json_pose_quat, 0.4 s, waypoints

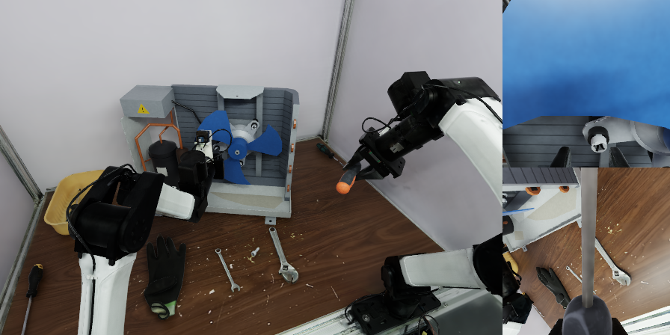R 202 -273 277, 44 35 -83, -67 -49 -56, 25. L 518 -10 191, 91 -42 0, -42 -91 -1, 28. Camera -191 114 657, 76 -27 -59, -34 -94 0
{"right": {"position": [0.202, -0.273, 0.277], "rotation": [0.265, -0.854, 0.430, -0.123], "gripper": 0.025}, "left": {"position": [0.518, -0.010, 0.191], "rotation": [0.150, 0.690, -0.157, 0.690], "gripper": 0.028}}

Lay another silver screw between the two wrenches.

{"right": {"rotation": [0.266, -0.853, 0.431, -0.125], "gripper": 0.000}, "left": {"position": [0.521, -0.017, 0.183], "rotation": [0.156, 0.689, -0.159, 0.689], "gripper": 0.030}}
